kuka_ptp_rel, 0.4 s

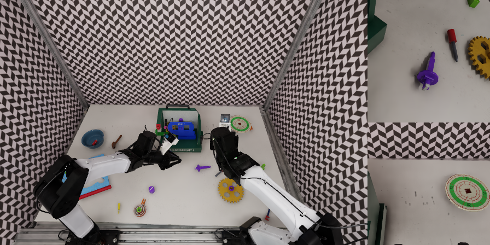R joints 30 66 50 -13 36 11, 352 -215 251, 90 -16 -40, -12 -99 11, 38. L joints -35 97 52 6 35 -3, 299 -24 116, 18 -83 -52, -80 -43 41, 20. Camera -109 -52 870, 64 0 -77, 0 -100 0

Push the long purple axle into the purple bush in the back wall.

R: PTP_REL {A1 0.10, A2 -0.28, A3 -0.36, A4 0.55, A5 0.16, A6 -0.03}
L: PTP_REL {A1 1.38, A2 6.21, A3 8.92, A4 -11.88, A5 4.43, A6 6.60}
